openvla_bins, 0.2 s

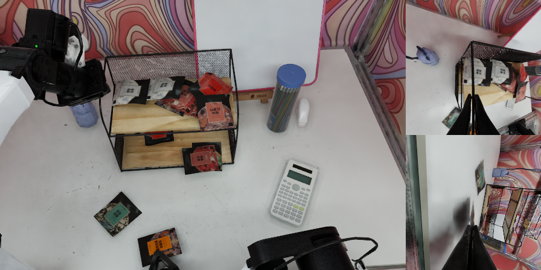R -92 262 735, -30 -50 81, -14 -82 -55, 4. L -213 -98 737, 29 2 96, 92 -26 -28, 4. Camera 790, -1 -57 -82

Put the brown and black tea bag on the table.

132 130 120 129 129 128 118 128 128 128 128 128 128 0
